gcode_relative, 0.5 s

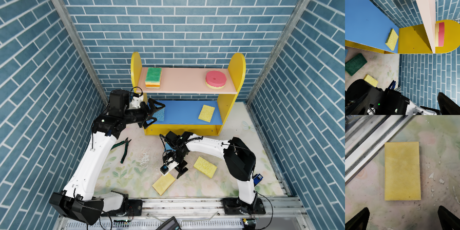R 165 57 70, -36 34 -87, 70 71 -1, 93. L 314 114 383, 48 -77 -41, 6 -44 90, 93. Camera -118 59 894, 63 -1 -77, -1 -100 0

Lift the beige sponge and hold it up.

T1 G91 G1 X0.0 Y0.0 Z0.0 A0.0 B0.0 C0.0 S93.6
T2 G91 G1 X-0.1 Y-0.2 Z0.2 A0.1 B0.1 C0.0 S93.5
